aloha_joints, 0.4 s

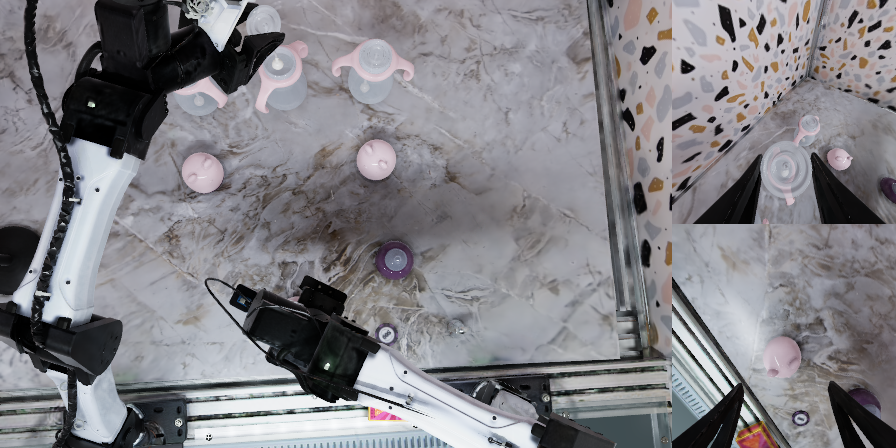R joints 62 94 69 -49 -1 2, 164 6 104, 12 25 -96, 87 -49 -2, 85. L joints -21 128 131 -36 30 15, 545 21 288, 52 -72 -46, -80 -60 3, 47. Camera 221 -45 943, 10 -2 -99, -6 -100 1
[-0.370, 2.237, 2.295, -0.620, 0.517, 0.269, 0.50, 1.081, 1.643, 1.201, -0.854, -0.024, 0.031, 0.91]

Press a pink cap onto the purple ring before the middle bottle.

[-0.369, 2.239, 2.305, -0.571, 0.506, 0.274, 0.46, 1.117, 1.653, 1.219, -0.870, 0.001, 0.079, 0.90]
